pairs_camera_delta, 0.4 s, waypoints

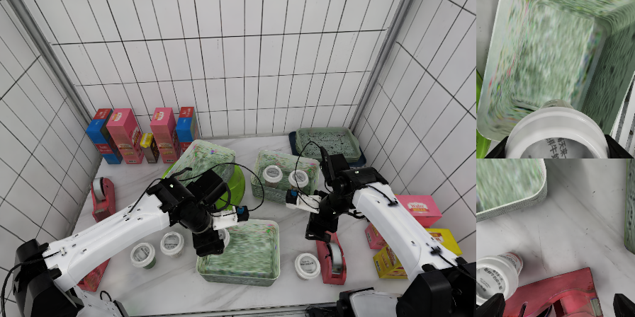R 216 186 726, -24 57 79, 35 -70 62, 92. L -59 218 678, 30 60 74, 22 72 -66, 72. Camera 818, -2 -66 -75

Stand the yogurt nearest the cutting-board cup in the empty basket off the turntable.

R: position x=-1 y=+51 z=-38 rotation rx=-0.5 ry=+0.3 rz=-0.8 grip=+1 | L: position x=+15 y=+26 z=+41 rotation rx=+1.0 ry=+4.0 rz=+1.0 grip=-10
